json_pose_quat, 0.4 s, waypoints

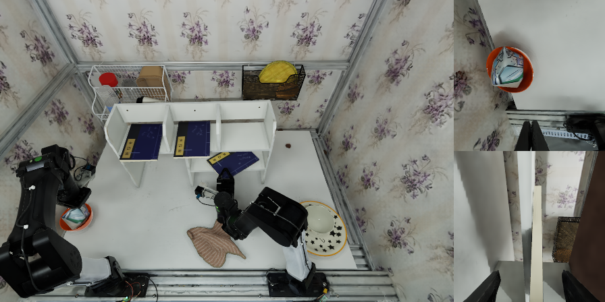R 366 -59 122, 100 0 -5, 5 0 100, 62. L 207 440 183, 4 23 -97, -20 -95 -24, 0. Camera -138 -65 864, 65 0 -76, 0 -100 0
{"right": {"position": [0.366, -0.059, 0.122], "rotation": [0.488, 0.513, 0.512, 0.487], "gripper": 0.062}, "left": {"position": [0.207, 0.440, 0.183], "rotation": [0.119, -0.988, 0.102, -0.008], "gripper": 0.000}}

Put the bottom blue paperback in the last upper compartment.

{"right": {"position": [0.360, -0.052, 0.127], "rotation": [0.519, 0.529, 0.487, 0.461]}}
